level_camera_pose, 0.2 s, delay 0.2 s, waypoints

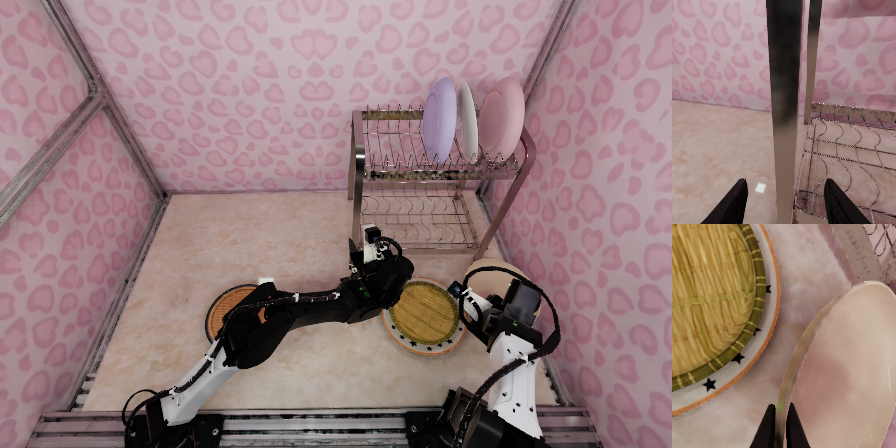R 353 783 368, 11 80 59, 66 -50 55, 7. L 64 716 542, -27 9 96, 96 0 27, 56. Camera 873, 0 77 64, 100 1 0
R588696342511580559566450555007 L516679386473509596596500527056

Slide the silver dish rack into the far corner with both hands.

R576671337487577563576468556000 L516679386474509596597500526057
